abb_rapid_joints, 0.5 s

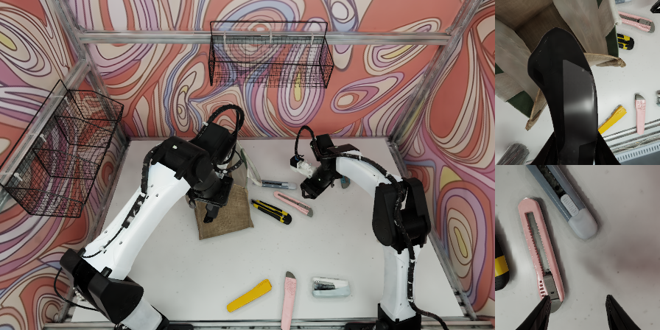R joints 16 123 97 -52 -7 -29, 439 -160 62, 17 18 -97, 71 -70 -1, 55. L joints -32 91 105 -86 -3 -14, 277 136 278, 29 -11 -95, -31 -95 2, 32. Camera -117 60 888, 63 0 -77, 0 -100 0
T_ROB_R: MoveAbsJ [15.8,122.8,97.4,-52.4,-7.2,-29.3], vmax, fine, tool0;
T_ROB_R: g_MoveTo 55.3;
T_ROB_L: MoveAbsJ [-32.4,91.1,105.5,-86.3,-3.5,-13.8], vmax, fine, tool0;
T_ROB_L: g_MoveTo 32.4;

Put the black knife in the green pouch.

T_ROB_R: MoveAbsJ [20.5,120.9,97.2,-53.8,-10.1,-37.3], vmax, fine, tool0;
T_ROB_R: g_MoveTo 55.5;
T_ROB_L: MoveAbsJ [-23.6,100.8,121.4,-88.2,1.9,0.5], vmax, fine, tool0;
T_ROB_L: g_MoveTo 0.0;
